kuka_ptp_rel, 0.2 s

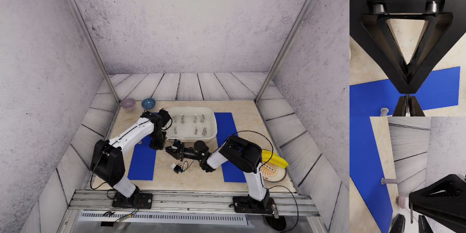R joints 53 119 43 74 -29 -89, 233 131 126, 17 99 -2, 1 2 100, 14. L joints -27 90 74 -74 3 74, 242 172 135, -1 -5 -100, -98 18 0, 3. Camera -157 50 862, 65 6 -76, 4 -100 -4

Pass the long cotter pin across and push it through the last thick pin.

R: PTP_REL {A1 0.29, A2 0.44, A3 0.79, A4 -0.34, A5 0.26, A6 0.01}
R: GRIP(14.2)
L: PTP_REL {A1 0.00, A2 0.00, A3 0.00, A4 0.07, A5 0.00, A6 0.00}
L: GRIP(0.0)
